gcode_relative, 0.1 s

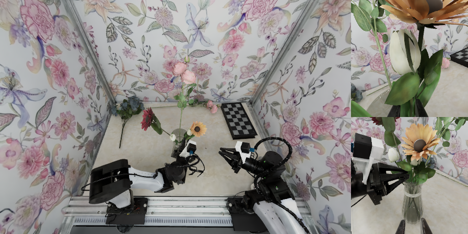R 171 -146 278, 53 84 -7, 85 -53 0, 16. L 243 11 246, 98 -21 7, -18 -93 -32, 17. Camera -128 62 882, 64 0 -77, 0 -100 0

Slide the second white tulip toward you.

T1 G91 G1 X0.0 Y0.0 Z0.0 A0.0 B0.0 C0.0 S16.3
T2 G91 G1 X0.0 Y0.0 Z0.0 A0.0 B0.0 C0.0 S18.0
